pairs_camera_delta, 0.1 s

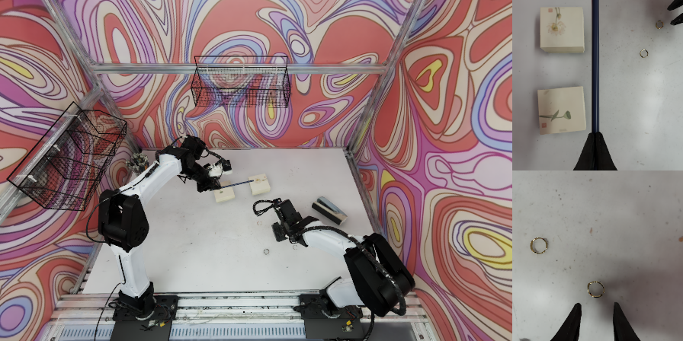R 101 232 896, -15 22 96, 94 -28 21, 31. L -151 65 886, 50 47 72, 22 74 -64, 5. Camera 878, 0 -63 -77

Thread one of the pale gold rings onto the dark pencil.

R: position x=-5 y=-13 z=+7 rotation rx=+3.0 ry=-0.8 rz=+1.1 grip=-1 | L: position x=+9 y=-6 z=-2 rotation rx=+0.5 ry=+3.2 rz=+1.9 grip=-5
